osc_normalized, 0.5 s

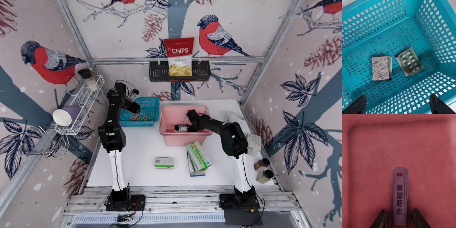R 399 -29 18, 2 49 -87, 100 -8 -2, 31. L 543 317 168, 40 -22 -89, -48 -88 -1, 76. Camera -122 61 886, 65 0 -76, -1 -100 0

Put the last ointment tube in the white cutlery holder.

[0.000, 0.004, -0.002, -0.005, -0.001, 0.004, 0.27, 0.000, 0.000, 0.000, 0.000, 0.000, 0.000, -0.76]
